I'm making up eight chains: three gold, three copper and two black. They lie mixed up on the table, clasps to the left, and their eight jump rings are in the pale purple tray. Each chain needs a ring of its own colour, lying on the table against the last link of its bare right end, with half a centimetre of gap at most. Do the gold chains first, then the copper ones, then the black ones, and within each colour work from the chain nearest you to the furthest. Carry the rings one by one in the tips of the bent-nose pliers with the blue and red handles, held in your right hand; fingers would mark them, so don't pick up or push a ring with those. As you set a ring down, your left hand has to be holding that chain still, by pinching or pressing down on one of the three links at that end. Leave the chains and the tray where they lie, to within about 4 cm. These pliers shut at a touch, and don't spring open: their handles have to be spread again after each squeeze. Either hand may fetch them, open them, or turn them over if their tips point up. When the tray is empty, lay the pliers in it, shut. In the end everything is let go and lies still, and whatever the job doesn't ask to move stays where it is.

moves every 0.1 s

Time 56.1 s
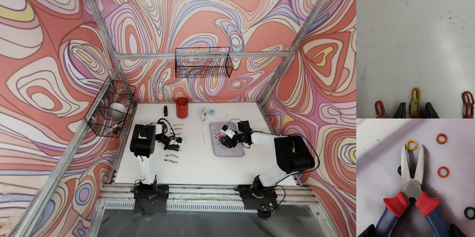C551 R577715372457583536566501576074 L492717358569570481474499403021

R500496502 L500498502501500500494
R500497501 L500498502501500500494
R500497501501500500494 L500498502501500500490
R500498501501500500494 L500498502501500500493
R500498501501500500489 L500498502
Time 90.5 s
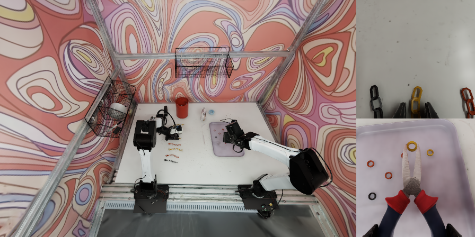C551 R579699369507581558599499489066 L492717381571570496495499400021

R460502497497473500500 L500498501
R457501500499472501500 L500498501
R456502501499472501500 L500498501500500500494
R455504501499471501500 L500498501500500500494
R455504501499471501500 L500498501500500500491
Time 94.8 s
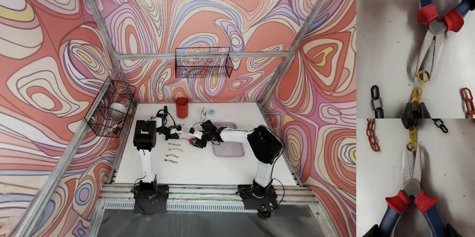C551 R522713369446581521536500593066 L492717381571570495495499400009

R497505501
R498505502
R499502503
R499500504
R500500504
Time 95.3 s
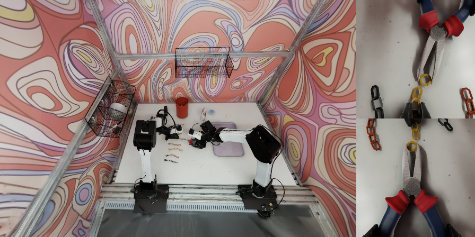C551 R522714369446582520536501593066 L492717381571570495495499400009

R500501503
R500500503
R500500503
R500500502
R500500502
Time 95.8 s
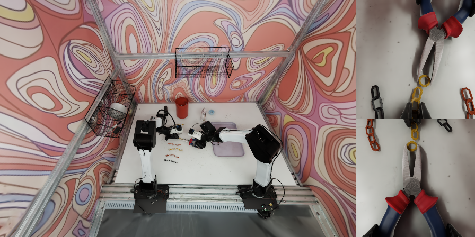C551 R521714369446581520536501593066 L492717381571570496495499400009

R501500502
hold
hold
R501500501501500500507
hold
R501499501500500500514
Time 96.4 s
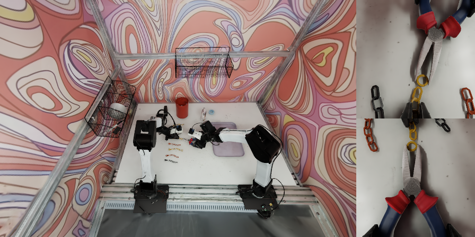C551 R521714370446581521537500593069 L492717381571570496495499400009

R500500500
hold
R501500499499500500496
R501499499500500500504
R501498499
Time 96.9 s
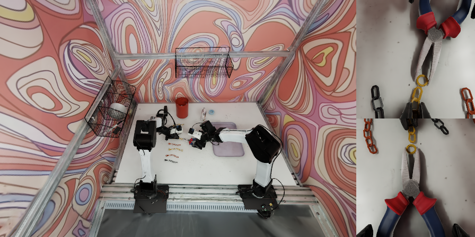C551 R521714370445581522537500593081 L492717381571570496495499400009

R500483501503500502500
R498469503506500505500
R498459503506500505500
R498452503506500505500
R505465498501499501500
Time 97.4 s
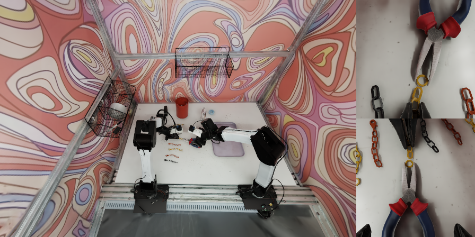C551 R520705371442577526537496593082 L492717381571570496495499400009

R511480493497499496500
R517496488493499493494
R520503485492498492494
R517503489494498494489
R512502493497498496489
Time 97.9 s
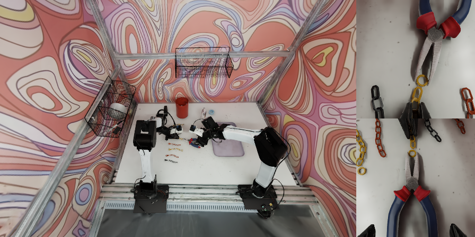C551 R524705369447582521537500593071 L492717381571570496495499400009

R506501495499498499489
R504502496500498499489
R504507496500498500489
R504511496500498500489
R504517495499498499489
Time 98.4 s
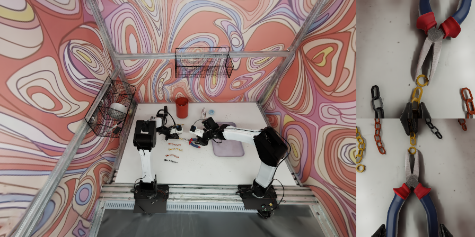C551 R524706369447582521536500593051 L492717381571570496495499400009

R503520496499498499489
R503521497499499499489
R504521496499499499489
R504517496499499499489
R503514497499499499489
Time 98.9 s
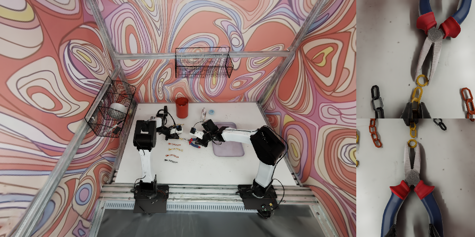C551 R524711369447582521536499593030 L492717381571570496495499400009

R503514497499499499489
R504516496499499499489
R504518495498499499489
R504515495498499499489
R504511496499499499491
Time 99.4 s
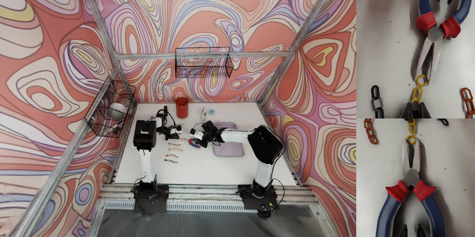C551 R524714369446582521536499593009 L492717381571570496495499400009

R504508495499499499494
R504507495498499499495
R505507495
R505507495
R504507495
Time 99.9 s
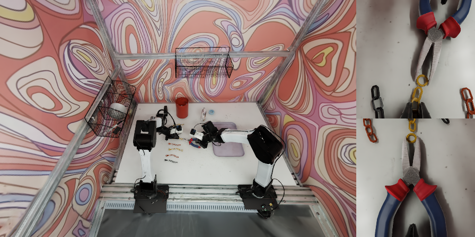C551 R524715368447582521536499593000 L492717381571570496495499400009

R503506496
R502504497
R501502498
hold
hold
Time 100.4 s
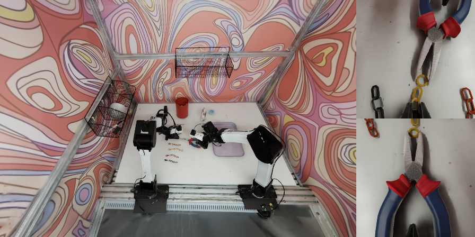C551 R525716368447582520535500594000 L492717381571570496495499400009

hold
R500500499500500499540
R501500500500500499540
R500500500500500500529
R500500500500500500507
hold
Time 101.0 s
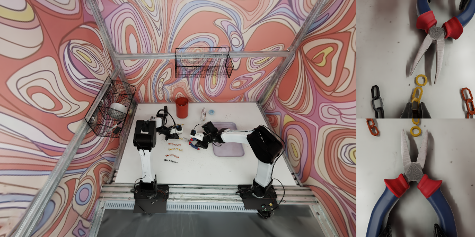C551 R525716368447582520535500594042 L492717381571570496495499400009

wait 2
R500499501500500500494
R500499501500500500494
R498485503504500502489
R496470505507500505490
R496458506507500505494
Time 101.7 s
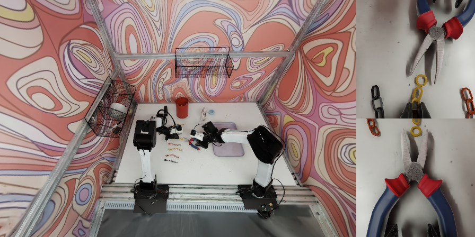C551 R525715368447582520535500594029 L492717381571570496495499400009

R496448506507500505500
R494456503505503504500
R492467500503507503500
R492481494500512501507
R490487491499515499507
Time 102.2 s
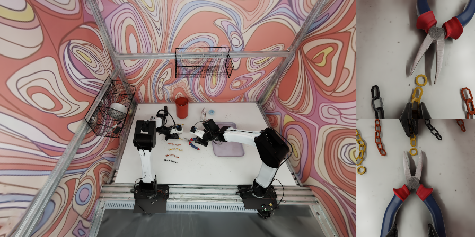C551 R523706367446581524539499592032 L492717381571570496495499400009

R489488491499517499509
R490487493500519500506
R490488494500523500508
R488490494501526500505
R492491498501521501500
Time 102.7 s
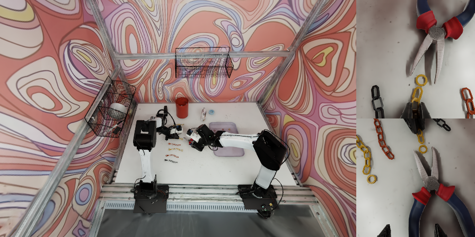C551 R518708361455584530555501583044 L492717381571570496495499400009

R496492503502515502500
R502497510503508502500
R504502512503503502500
R503508510503501502500
R502513508503501501500
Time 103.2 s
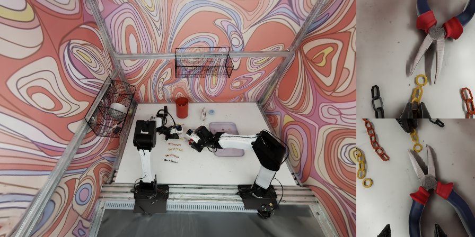C551 R519710361457584533561501579044 L492717381571570496495499400009

R499513505503500501500
R497509504503500502500
R496503505504500503500
R496502505504501503500
R496503505503501502500
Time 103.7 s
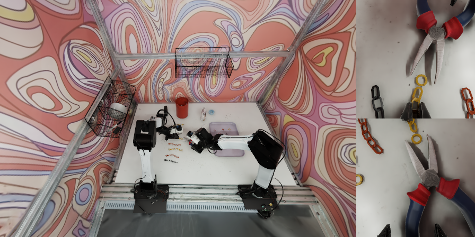C551 R519714361457584533561500579044 L492717381571570496495499400009

R497506505503501502500
R497507504503501502500
R498504504503501502500
R497500504503501502500
R497497505503501502500
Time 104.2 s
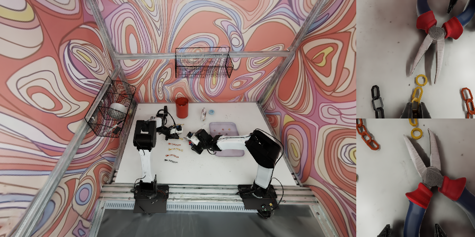C551 R519717362457584533561500579044 L492717381571570496495499400009

R497496504503501502500
R498497504
R498497504
R499498503
R499498502
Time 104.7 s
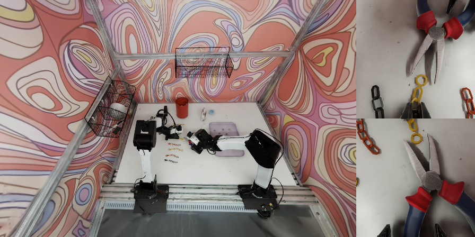C551 R518717362455583534561500579044 L492717381571570496495499400009

R499498501
R500498501
hold
hold
hold
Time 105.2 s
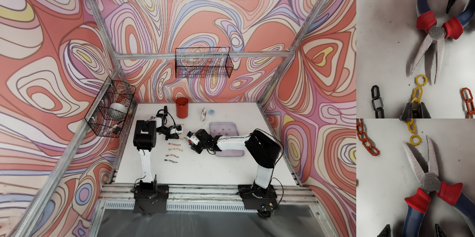C551 R518716362455582535561500579044 L492717381571570496495499400009

R500499500500500500492
R500499500500500500492
R500499500500500500484
R500499500500500500484
R500499500500500500484
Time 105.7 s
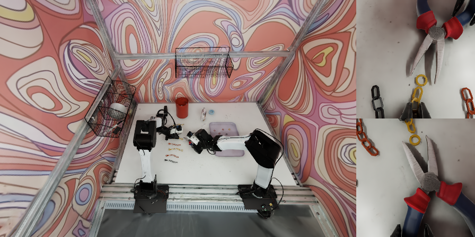C551 R518716363455582535561500579021 L492717381571570496495499400009

R500499500500500500485
R500499500500500500488
R500499500500500500489
R500500500500500500493
R500500500500500500493
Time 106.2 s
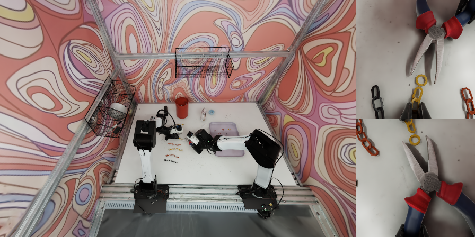C551 R518716363455582535561499579016 L492717381571570496495499400009

R498486502503500503493
R496472504505500507490
R496459504506500508490
R494447505507500508490
R496448507506502507490
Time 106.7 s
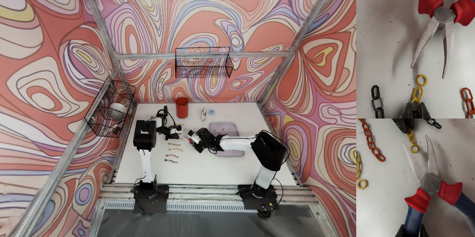C551 R519709362453580537561499579016 L492717381571570496495499400009

R501455508504505505490
R511467510503512504490
R519475511502517503490
R527480513501522503490 L500500500500500500519
R533486513501525502490 L500500500500500500519
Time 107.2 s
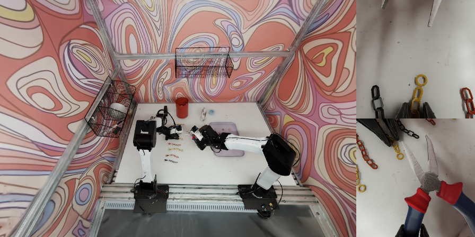C551 R525701364458579544572500569016 L492717381571570496495499400021

R537489513501526502490 L500500500500500500511
R538490513501527502490
R538489514501528502490 L500494501502500500500
R537488514502528502490 L500488503504500500500
R537489513502528502490 L500481505506500499500
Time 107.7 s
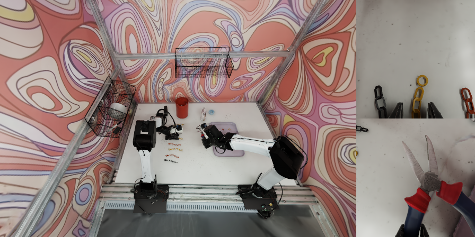C551 R538701367474581553590500544016 L492715381572570497495501400027

R539489513502528502490 L500478505507500499500
R540490513502528501490 L500481504506500499500
R541490512502528501490 L501485502504500500500
R541491511502528501490 L501492500
R541491511502529500490 L501497499
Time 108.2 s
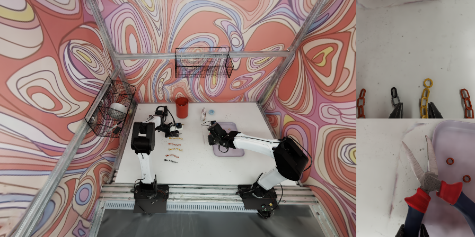C551 R552701370492582557599500513016 L492708383572569502495509401027

R542491510502529500490
R542490510502529500490
R541490512503528500490
R540489513503528499490
R538494513504527499490
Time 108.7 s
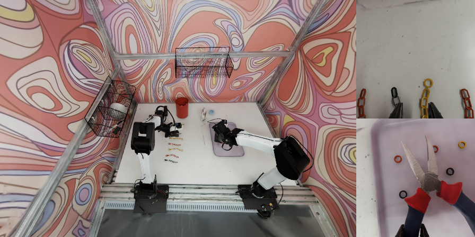C551 R567702372511583554598500480016 L492708383572569502495509401027

R537501513503527499490
R527504509502520498490
R523509508501516497490
R518509508502513497490
R517509508503512497490
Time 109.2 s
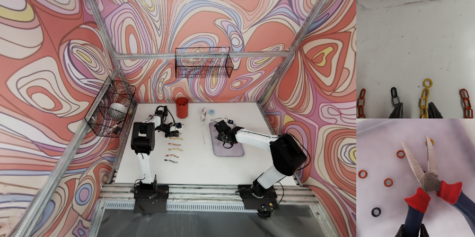C551 R576706374522584549592499460016 L492708383572569502495508400027

R515510508503510497490
R512509507504508498490
R510509506504507497490
R510509505503506497490
R509507506503505497490
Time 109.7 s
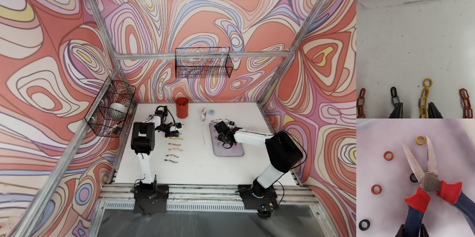C551 R578710374525584548589500454016 L492708383572570502495508400027

R509507505503504497490
R509508505503504496490
R508507504503503496490
R507504505502503496490
R507501504503503497490
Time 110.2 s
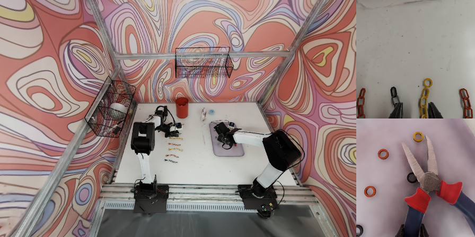C551 R578713374526584548588500453016 L492708383572570502495508400027

R507499505503503497490
R507499505503503497490
R507499504502503496490
R506499503502502497490
R504500502501501497490
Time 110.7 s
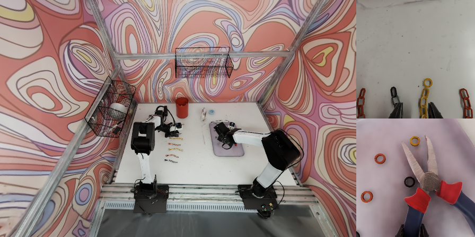C551 R579713375528583549587499451016 L492708383572570502495508400027

R502498502
hold
hold
hold
hold
R499502500499500501504 L501495504499498500500
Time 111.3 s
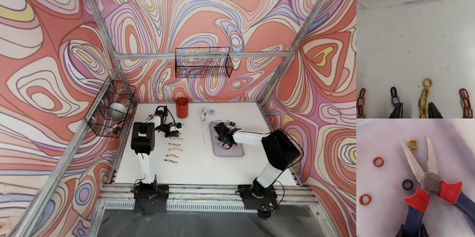C551 R580713376530582549587498451016 L492708383572570502495508400027

R499504499 L501490508499497500500
R499505499 L503488521498493499500
R498506499 L506487534498489499500
R498506499 L508493543497485499500
R499506499 L509504546494483500500
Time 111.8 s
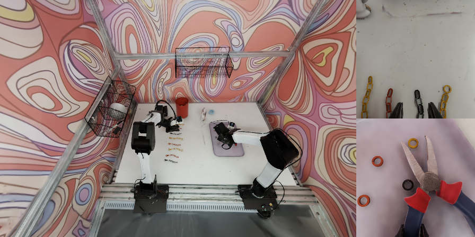C551 R580714376530582549587498451016 L494701392572569510506508400027

R499505498 L507513545492483500500
R499504497 L506519546493482500500
R500504497 L506520548494482500500
R500504496 L505518538496486500500
R500504496 L504521533497488500500
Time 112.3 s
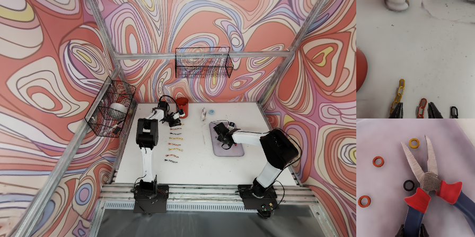C551 R580715376530582549587498451016 L496704407569570518525501403027

R500504497 L503525528497489500500
R499502498 L503526524498492500500
R498501499 L502526519499495500500
R498501499 L501519514500497500500
R498501499 L501513512
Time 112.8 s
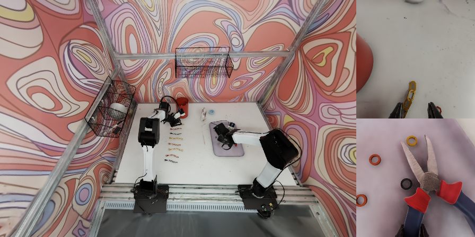C551 R580715375530582549587498450016 L497710411568571521532497405027

R499501499499499501520 L501510511
R499501499499499501520 L501510510
R499501499499499501513 L501511509
R499501498 L500510506
R500501498 L500507503
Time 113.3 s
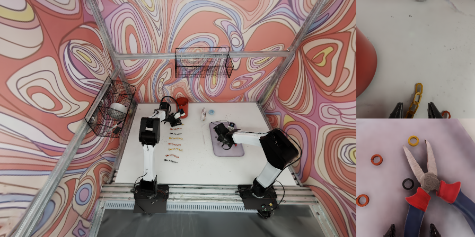C551 R580715376529582549587499450034 L497712413568570522533498406027

R500501498 L500502502
R499487501501500502507
R498472503504500503507
R498463503505500503522
R498457505505500502519
